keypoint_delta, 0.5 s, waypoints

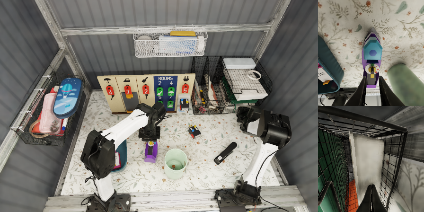R 519 866 640, 10 40 91, -1 92 -40, 0. L -58 779 377, -1 100 -1, 100 1 -6, 23. Camera 900, -1 79 61, 100 2 0

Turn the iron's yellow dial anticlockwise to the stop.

R500500500500500500500500500 L499483499504501499495501501
